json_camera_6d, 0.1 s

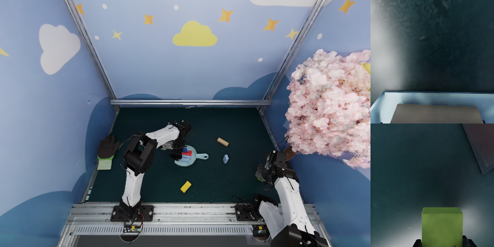R 416 276 807, 18 32 93, 88 38 -30, 28. L -42 186 925, 0 65 76, 18 -75 64, 80. Camera 869, 1 -64 -77
{"right": {"position": [0.416, 0.276, 0.807], "rotation": [0.450, -0.867, 0.212, 0.875, 0.381, -0.298], "gripper": 0.028}, "left": {"position": [-0.042, 0.186, 0.925], "rotation": [-0.983, -0.142, 0.116, 0.184, -0.750, 0.636], "gripper": 0.080}}

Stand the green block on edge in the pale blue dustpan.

{"right": {"position": [0.373, 0.277, 0.794], "rotation": [0.538, -0.815, 0.212, 0.840, 0.500, -0.211], "gripper": 0.018}, "left": {"position": [-0.041, 0.155, 0.894], "rotation": [-0.983, -0.137, 0.125, 0.185, -0.764, 0.619], "gripper": 0.079}}
